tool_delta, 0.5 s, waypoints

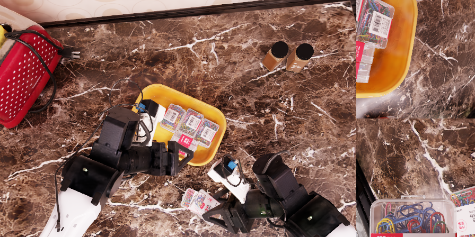R 72 792 -23, -79 61 -8, 43 64 64, 48. L -13 764 92, 69 70 18, 72 -67 -17, 73. Camera 951, -1 98 22, 100 1 0

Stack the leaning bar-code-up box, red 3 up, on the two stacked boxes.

R471519506468486464489 L505470527547480521510
